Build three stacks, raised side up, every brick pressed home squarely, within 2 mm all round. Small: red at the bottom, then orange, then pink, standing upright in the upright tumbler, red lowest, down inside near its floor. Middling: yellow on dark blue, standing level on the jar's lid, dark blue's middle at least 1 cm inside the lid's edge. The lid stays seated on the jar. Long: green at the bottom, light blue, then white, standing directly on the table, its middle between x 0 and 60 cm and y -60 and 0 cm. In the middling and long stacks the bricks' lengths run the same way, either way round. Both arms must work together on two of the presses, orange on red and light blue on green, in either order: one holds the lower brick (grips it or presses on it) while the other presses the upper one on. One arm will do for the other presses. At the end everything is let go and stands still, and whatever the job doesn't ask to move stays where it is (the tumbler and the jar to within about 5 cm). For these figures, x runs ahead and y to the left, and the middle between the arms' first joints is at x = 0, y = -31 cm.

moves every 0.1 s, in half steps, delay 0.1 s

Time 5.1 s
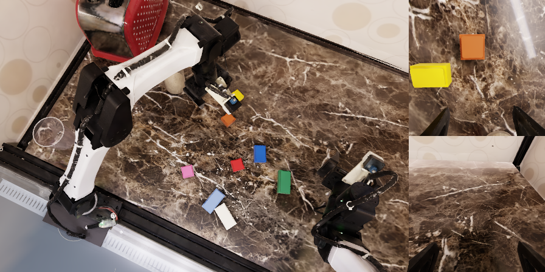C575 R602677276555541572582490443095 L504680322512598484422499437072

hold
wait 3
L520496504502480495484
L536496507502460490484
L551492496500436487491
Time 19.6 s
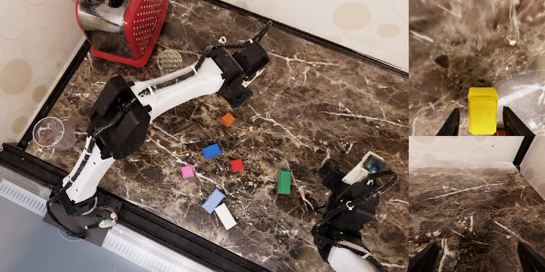C575 R602677276555542572582490443095 L524689328518597517563501423050

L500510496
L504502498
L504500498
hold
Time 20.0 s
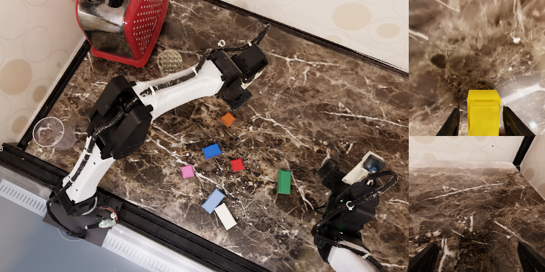C575 R602677276555542572582490443095 L524690328518597517563501423050

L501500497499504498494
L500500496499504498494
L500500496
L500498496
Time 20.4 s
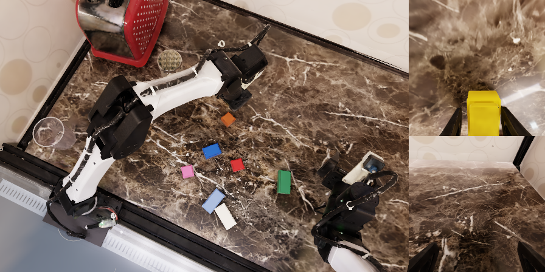C575 R602677276555542572582490443095 L523691327518597516563502422045

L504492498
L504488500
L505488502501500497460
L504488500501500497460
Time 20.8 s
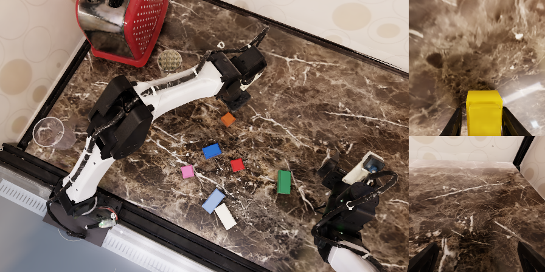C575 R602677276555542572582490443095 L523692327518597516562502422031

L504490500501500497470
L503490501501500497470
L503490501501500497470
L503490501
L503490501
L503492501
L503494501
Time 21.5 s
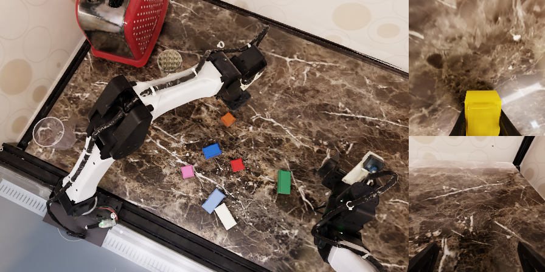C575 R602677276555542572582490443095 L523691327519597516562501422031

hold
hold
hold
L500500500500500500514
L500500500500500500510
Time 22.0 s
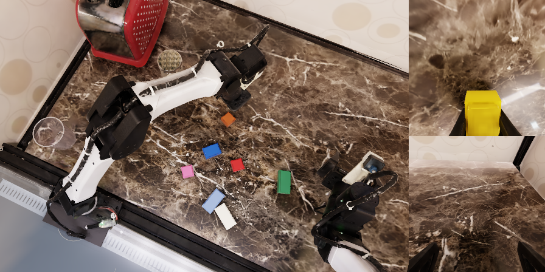C575 R602677276555542572582490443095 L523690327519597517562501422031

L500500500500500500509
hold
hold
hold
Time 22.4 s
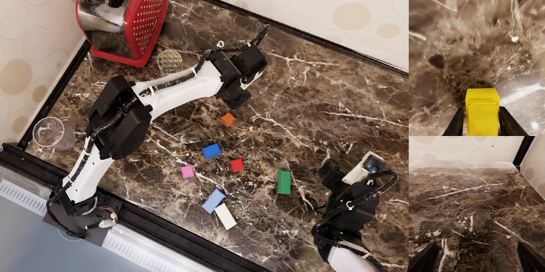C575 R602677276555542572582490443095 L523690327519597517562501422041

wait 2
L500500500500500500460
L500500500500500500460
L500500500500500500470
L500500500500500500470
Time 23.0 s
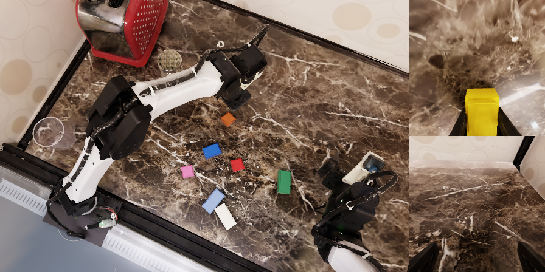C575 R602677276555542572582490443095 L523690327519597516562501422031

L500500500500500500470
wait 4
L493486494497500504490
L483470488494500507490
L504416503502506499490
L529366520509514487490
L509380476511520486490
L474422420507526490490
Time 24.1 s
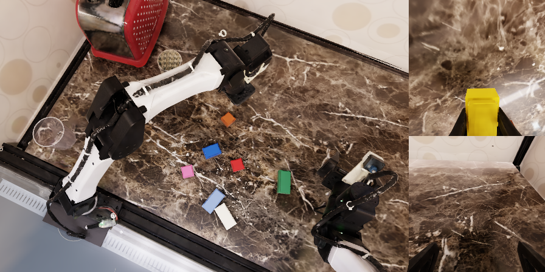C575 R602677276555542572582490443095 L527675330526595520559501419031

L432486364500528504490
L437520346496530506490
L452536350497532504490
L453538361498530501490
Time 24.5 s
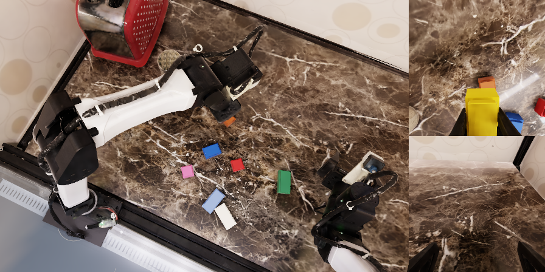C575 R602677276555542572582490443095 L513672306524596514547501412031

L459538389500522500490
L469538409501516497490
L481540440500510500490
L482544462498506505490
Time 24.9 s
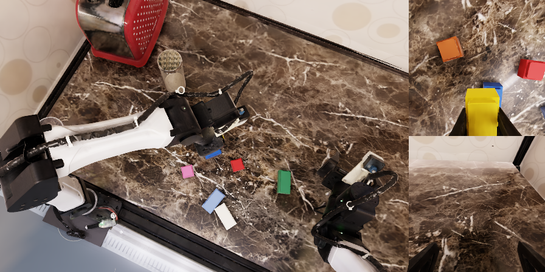C575 R602677276555542572582490443095 L505677289525596511537501407031

L492532484
L498522490
L498516492
L498518490
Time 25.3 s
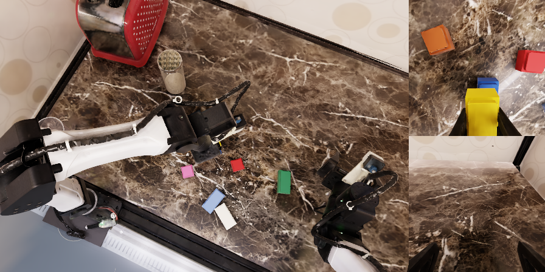C575 R602677276555542572582490443095 L504679289525596511536501407031

L496518491
L496518491
L496516491
L496514495
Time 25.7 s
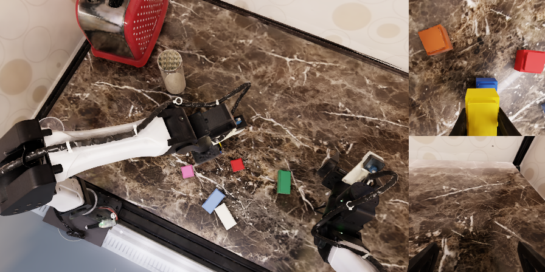C575 R602677276555542572582490443095 L504680288525596510536501407031

L496512497
L497512499
L497510499
L497508499
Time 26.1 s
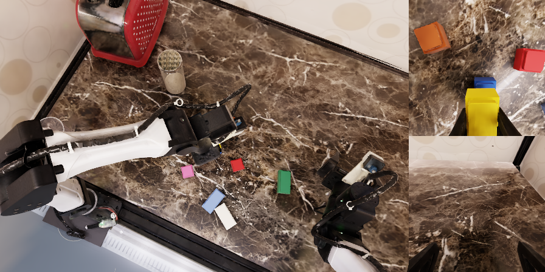C575 R602677276555542572582490443095 L504681287524597510536501407031

L500504500
hold
hold
hold
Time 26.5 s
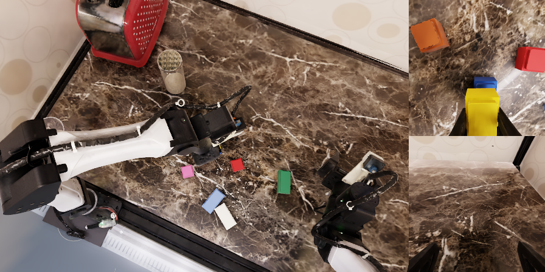C575 R602677276555542572582490443095 L504681287523597510536501407031

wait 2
L503504496
L507508492
L507512492501502497490
L506516493
L501512497
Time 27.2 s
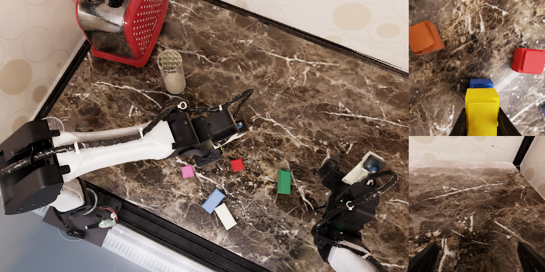C575 R602677276555542572582490443095 L505683286524597509535500406031

L504508498
L503506501
L500504500
L498504501
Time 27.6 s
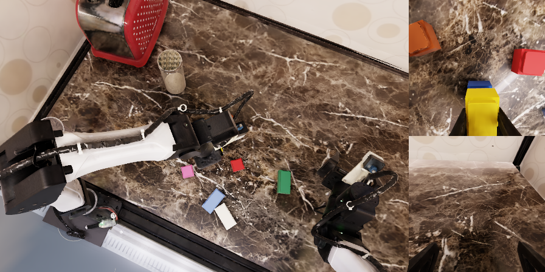C575 R602677276555542572582490443095 L506683285525596510535500406031

L498504501
L496504502
L498504501
hold
hold
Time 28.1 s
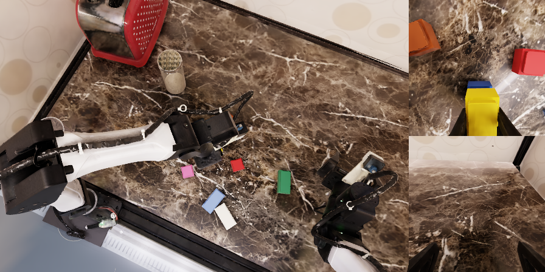C575 R602677276555542572582490443095 L505684285524597509535500406031

hold
hold
L497500504
L495500509
L496500506
L496498506
L497498504
L498498505
L498498505
L500498504
L500498504
L500498504
L499498503
L499498503
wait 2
L500502500
L499504498501500502490
L499508498499500503490
L498510496
L498514496498500505490
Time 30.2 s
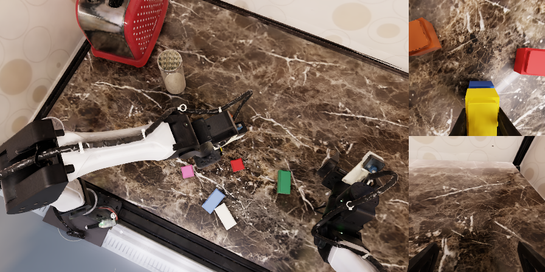C575 R602677276555542572582490443095 L505684286524597509535501406031

L496514497
L498512496
L498512496
L498512496
L498512496
L496512497
L496512497
L496512497
L496512497
L496512497
L496512497
L483524492497500508490
L472538487495500513490
L459550484493500519490
L446560479489500525490
L437570474489500529490
L429576471487500533490
